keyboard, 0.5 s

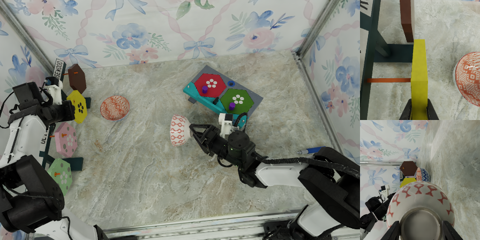R 33 720 336, -75 22 62, 22 97 -8, 49. L -415 720 431, 4 78 63, 99 -10 7, 15. Camera 853, -2 88 47, 100 2 0

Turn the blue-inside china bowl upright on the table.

R> x43 L> a12 f1 s1 x15
